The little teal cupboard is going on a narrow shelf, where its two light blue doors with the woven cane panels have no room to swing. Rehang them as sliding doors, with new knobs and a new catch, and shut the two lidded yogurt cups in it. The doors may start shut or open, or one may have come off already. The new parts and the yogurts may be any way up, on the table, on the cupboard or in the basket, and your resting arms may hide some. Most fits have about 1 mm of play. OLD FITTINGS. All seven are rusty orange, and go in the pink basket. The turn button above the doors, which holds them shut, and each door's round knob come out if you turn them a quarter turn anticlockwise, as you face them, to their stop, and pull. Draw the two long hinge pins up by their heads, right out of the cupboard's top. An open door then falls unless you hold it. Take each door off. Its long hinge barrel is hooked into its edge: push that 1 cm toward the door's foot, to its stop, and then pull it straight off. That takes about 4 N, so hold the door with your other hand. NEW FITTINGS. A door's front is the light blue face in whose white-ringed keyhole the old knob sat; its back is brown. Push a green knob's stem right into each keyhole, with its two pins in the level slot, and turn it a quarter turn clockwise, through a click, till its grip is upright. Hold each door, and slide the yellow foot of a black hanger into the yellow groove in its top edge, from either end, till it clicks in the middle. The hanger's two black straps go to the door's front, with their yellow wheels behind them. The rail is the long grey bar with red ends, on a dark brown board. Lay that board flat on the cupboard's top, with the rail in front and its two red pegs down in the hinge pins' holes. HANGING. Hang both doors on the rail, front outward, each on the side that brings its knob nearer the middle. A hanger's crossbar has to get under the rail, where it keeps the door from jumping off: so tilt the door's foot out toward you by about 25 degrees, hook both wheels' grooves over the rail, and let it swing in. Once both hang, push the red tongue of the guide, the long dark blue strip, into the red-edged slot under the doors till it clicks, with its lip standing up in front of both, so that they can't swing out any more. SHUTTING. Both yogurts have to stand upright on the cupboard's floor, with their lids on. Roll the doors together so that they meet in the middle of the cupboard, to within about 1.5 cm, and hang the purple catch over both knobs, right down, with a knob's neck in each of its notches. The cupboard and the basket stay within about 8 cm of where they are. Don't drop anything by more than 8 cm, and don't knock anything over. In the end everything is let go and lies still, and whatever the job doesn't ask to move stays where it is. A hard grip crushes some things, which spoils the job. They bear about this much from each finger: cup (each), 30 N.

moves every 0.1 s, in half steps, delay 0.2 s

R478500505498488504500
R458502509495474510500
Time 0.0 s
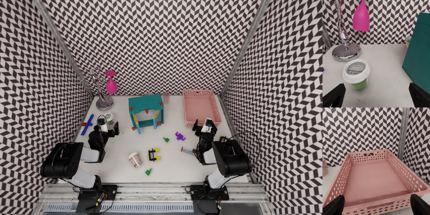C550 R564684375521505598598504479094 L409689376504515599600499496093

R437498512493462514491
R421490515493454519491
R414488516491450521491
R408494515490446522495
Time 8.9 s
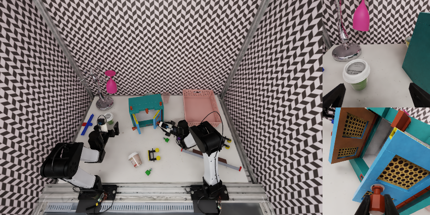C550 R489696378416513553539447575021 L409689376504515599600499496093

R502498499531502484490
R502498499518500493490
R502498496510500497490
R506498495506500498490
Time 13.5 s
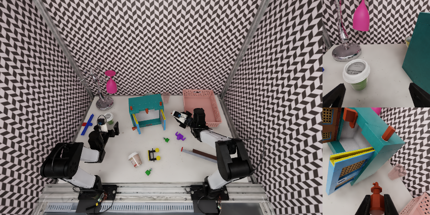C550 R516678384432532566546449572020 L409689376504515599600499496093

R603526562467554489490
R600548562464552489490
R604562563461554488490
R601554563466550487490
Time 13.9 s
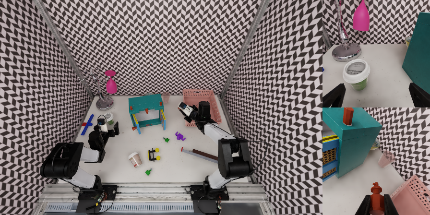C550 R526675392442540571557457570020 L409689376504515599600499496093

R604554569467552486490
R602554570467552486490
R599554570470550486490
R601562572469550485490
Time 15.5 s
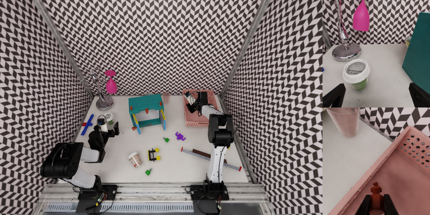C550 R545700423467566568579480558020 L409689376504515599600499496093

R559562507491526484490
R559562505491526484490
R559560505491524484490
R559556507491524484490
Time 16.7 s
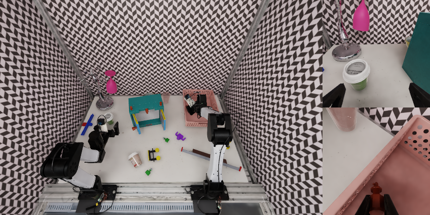C550 R545707424467566568579480558022 L409689376504515599600499496093

R545524504494520484500
R532510504497514487500
R521504503498510488500
R517504501498508491500
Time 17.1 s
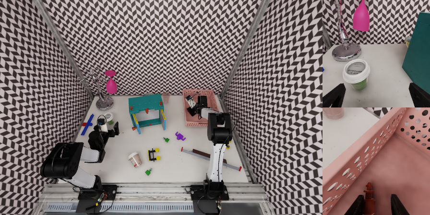C550 R550711424473569568582479554039 L409689376504515599600499496093

R513504500498506494500
R506504498
R503504497
hold
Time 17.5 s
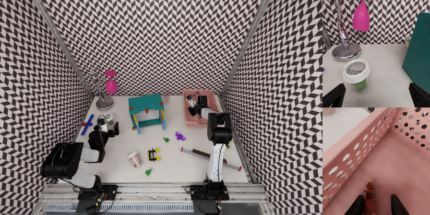C550 R552711425479570569583476550039 L409689376504515599600499496093

R494496502
R493492504
R492492506
R492492506
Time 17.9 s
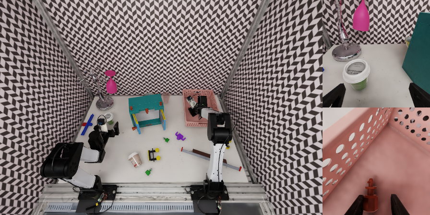C550 R553713424481572567583476550039 L409689376504515599600499496093

R494492505
R494492505
R497492505
R497492505
R498494504
R500496503
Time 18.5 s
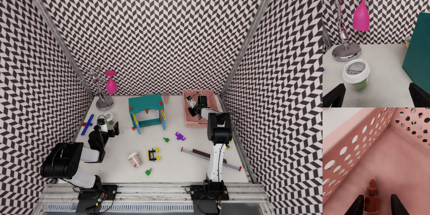C550 R553712424479571567583476550039 L409689376504515599600499496093

hold
hold
hold
R499476496497500500500 L513488497496496501500
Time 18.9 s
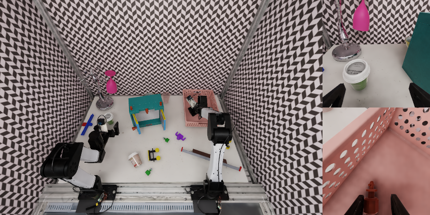C550 R553712424479570568583476550039 L409689376504515599600499496093

R498454491494500500500 L528476492493490501500
R492418488497498503500 L555442490496488501500
R487386482498496504500 L569414491501486502500
R464364457506488513500 L577408492503482500500
R442352439513480521500 L580418489503480500500
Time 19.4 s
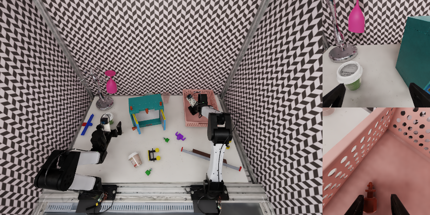C550 R552708424479572566583477551040 L417683375505515599600500495093

R433374428512478524500 L569444488500480500500
R435410427507478523500 L555458490500478500500
R434440432501478523500 L543458492502478499500
R445466442497482518500 L531464497503480497500
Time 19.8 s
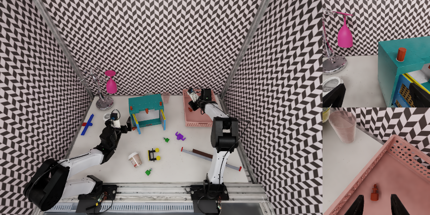C550 R547686419469563571581479555040 L435669373505510599600500495093

R445462445498484520500 L540470497503484497500
R440448446501482520500 L550478497503486497500
R432436442505480522500 L567476493503488497500
R441440453506484519500 L551476496505490496500
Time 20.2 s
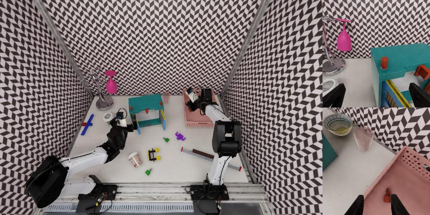C550 R540681413457559568577485562040 L444664372500508600600500500093

R438442453507482520496 L551480496506488495495
R437444457508482522500 L556488494506488495495
R428444453510480523500 L576488493508490494500
R439448460508482519500 L557486493509492492500
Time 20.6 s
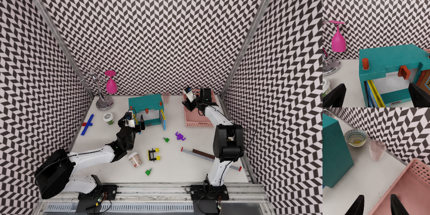C550 R532673408447553566573490567037 L455663370499508600600501501090

R439446463510482521500 L553490494509490492500
R439446463511482522500 L556496494509490492500
R431448459512480524500 L576504493509492492500
R442456463511482519500 L560504493508494494500
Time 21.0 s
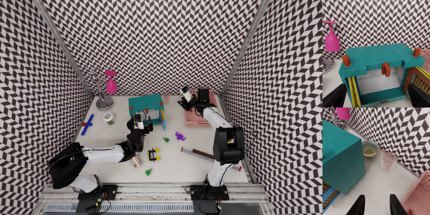C550 R524667405436545563568493573036 L466664369498505600600500502089

R442458463513482521500 L553510494507494496500
R443464462513482521500 L553516494507492496500
R436468460513480521500 L566524494507494496500
R443468462511482519500 L559524492504496499500
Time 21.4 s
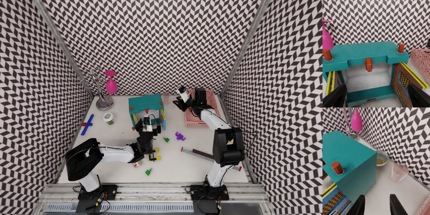C550 R515663402427535559562496579036 L477668368498503600600499502089

R452472465511486517500 L546520492504496499500
R461482467507488515500 L536514496505494496500
R467488468505490512500 L534516497503494497500
R471490469505490512500 L531520497
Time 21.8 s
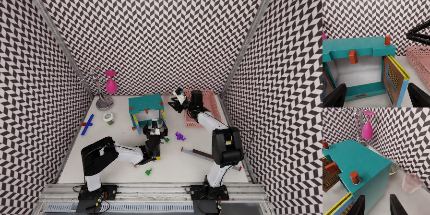C550 R507662398420527554555498583036 L486674367498502600600500502089

R474492472505492509500 L526518496
R479494476504494507500 L521514497
R481496477502494506500 L519512497
R483498477501496504500 L519512497
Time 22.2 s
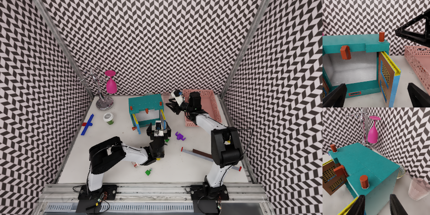C550 R503662396417522551552499586036 L491677366497501600600499503089

R483504477498496504500 L519512497501498502500
R483506477498496504500 L519514497
R486504480 L517512496
R490504482 L513508497
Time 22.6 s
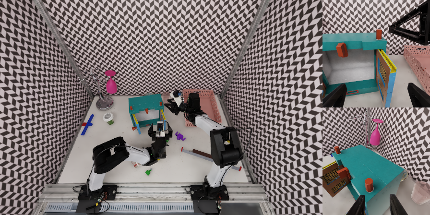C550 R501661394415520549550499586036 L493678366497501600600499503089

R493504485 L509504498
R494506484 L507502499
R495508485 L507504499
R495508485 L506504498
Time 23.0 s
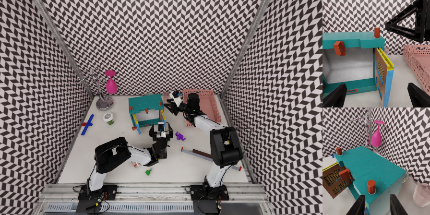C550 R500661394415518549550498587036 L494679366496500600600499504089

R497504487 L503504497
R498494491
R499490496
R500488497
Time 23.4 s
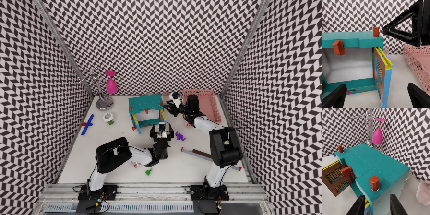C550 R500663393414520548549501587036 L494680366496500600600499504089

R502490499
R502496499
hold
hold
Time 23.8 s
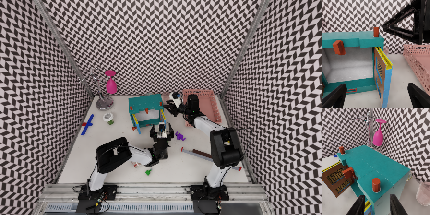C550 R499662392414519548549500587036 L494680366496500600600500504089

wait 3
L502502512501502502500
L501502523
L501504536
L501502544
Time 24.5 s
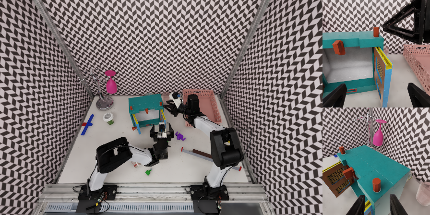C550 R499662392414519548549500587036 L495680366496500600600500504089

L497500552
L498500549
L500504543500506503500
L505506530500506506500
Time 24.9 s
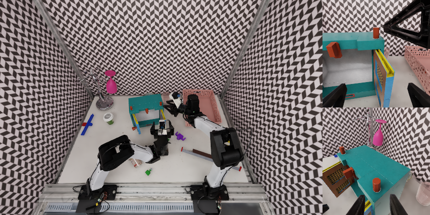C550 R499662392414519548549500587036 L494680371495499600600499505089

L504506526500506506500
L502504524498504504500
L501502526
L498500528
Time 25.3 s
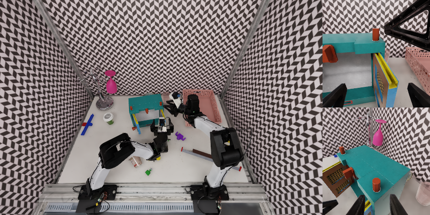C550 R500662392414519548549500587036 L495680376495499600600499505089

L496504527
L498506523
L499508517
L502508512
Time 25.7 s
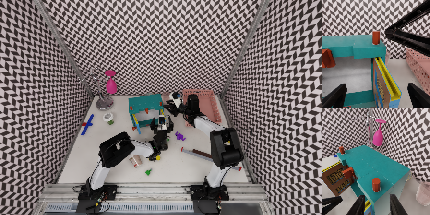C550 R500662392414519548549500587036 L494679379495498600600499505089

L501506510
L499506508
L499506508498502501460
L498504507498502501460
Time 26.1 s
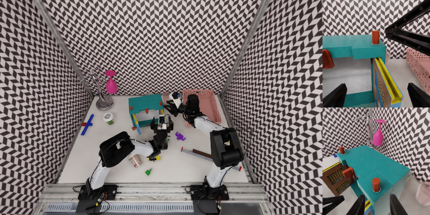C550 R500662392414519548549500587036 L494680379496499600600500504089

L500504506500500500460
L501502502500500500460
L500500500500500500460
L500498500500500500479
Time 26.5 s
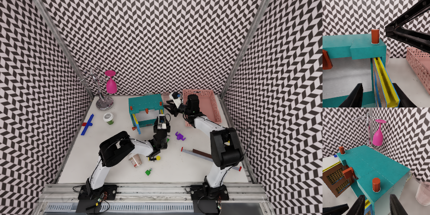C550 R500662392414519548549500587036 L494680380496499600600501504031

L500498497500500500487
L500498497500500500487
L502498499500500500487
hold
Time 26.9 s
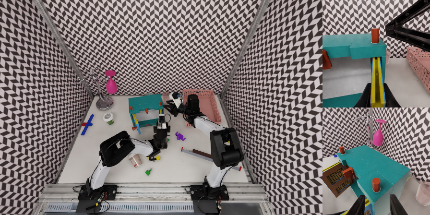C550 R500662392414519548549500587036 L494680381496500600600501504014

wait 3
R490502506
R481504511
R472506516
R469508522
R471508525
R481504524
R483500520
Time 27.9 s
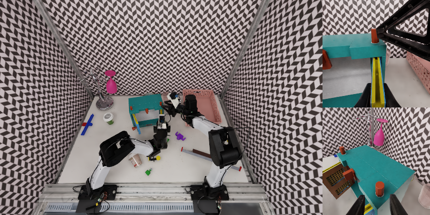C550 R496663392414519548549500587036 L494680381496500600600501504014

R481498521
R478500521
R477504522
R480504520
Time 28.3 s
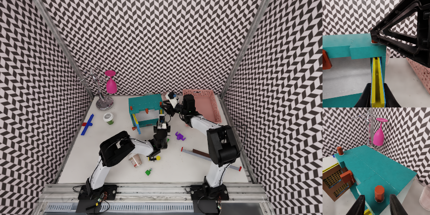C550 R494664394414519548549499587036 L494680381496500600600501504014

R486502517
R492498515
R493496514
R493496514
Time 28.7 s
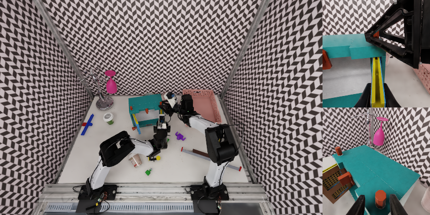C550 R492665394415520548549500587036 L494680381496500600600501504014

R493500511500500503495
R497502505498500501495
R497502503498500501494
R497500500500500500494
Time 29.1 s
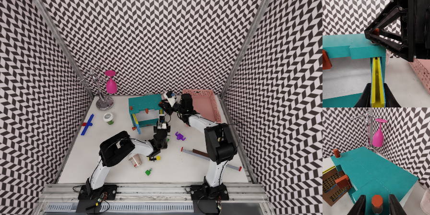C550 R492664396415519548549500587033 L494680381496500600600501504014

R500498500500500500494
R500500500500500500494
R500500500500500500494
R500500500500500500494
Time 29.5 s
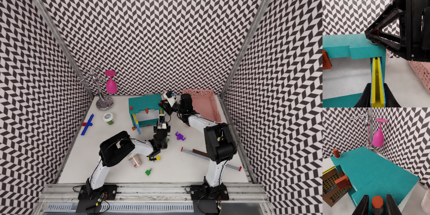C550 R491664396414519548549500587025 L494680381496500600600501504014

R500500500500500500494
R500500500500500500494
R500500500500498500494
R500500497500498500494
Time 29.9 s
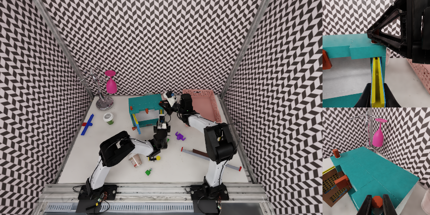C550 R491664396415519549550500587016 L494680381496500600600501504014

R500500497500498500495
R500500497500498500495
R500500497500498500495
R500500497500498500507
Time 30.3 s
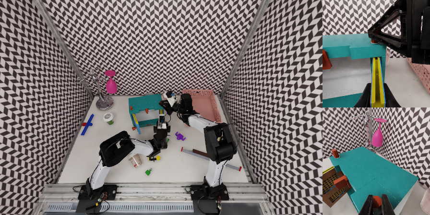C550 R491664397415519549550500587014 L494680381496500600600501504014

hold
hold
hold
R499490496
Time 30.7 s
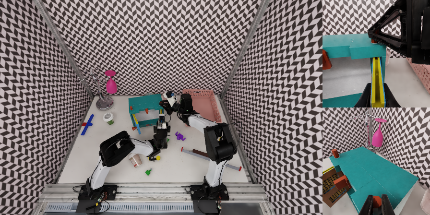C550 R491664397415519549550500587014 L494680381496500600600501504014

R499478496497498500500
R500456494496498498500
R502434493493498498500
R502404490
R504370489
R504336489505502506500
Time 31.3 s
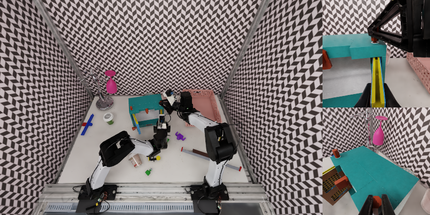C550 R491663397415523547548502588014 L494680381496500600600501504014

R504350489509504508500
R505350488511504507500
R504358489508504506500
R505366490
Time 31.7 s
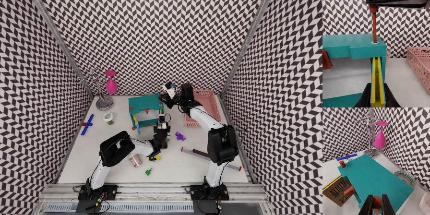C550 R491649397414525545547504588014 L494680380496500600600501504014

R505366488503504503500
R507364489504504502500
R505418493
R503476500493504498500
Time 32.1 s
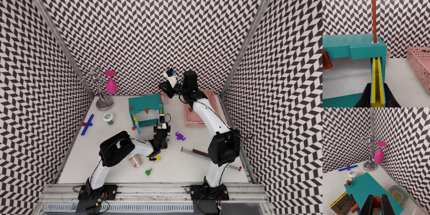C550 R491624397413518547547499588014 L494680380496500600600501504014

R502534506485504495500
R501546510482506494500
R502534509488506495500
R504526507492506497500
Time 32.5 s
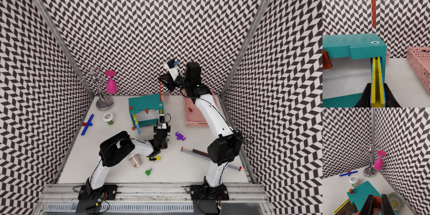C550 R491613395413515547547497588013 L494680380496500600600501504014

R504520507493506498500
R501516507496504498500
R501508504
hold
